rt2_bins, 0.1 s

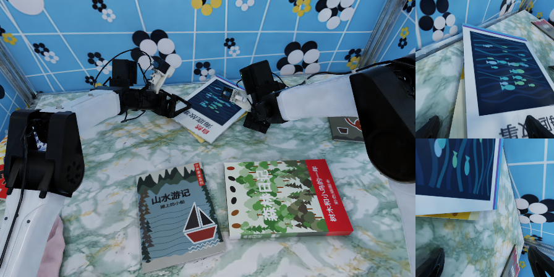R 561 -186 47, 75 -25 -62, 51 -38 77, 93. L 624 63 28, 38 -80 -47, -77 -55 31, 93. Camera 21 3 542, 65 -2 -76, -7 -100 -3

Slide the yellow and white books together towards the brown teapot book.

0 128 129 128 128 128 129 0 128 128 128 128 128 128 0
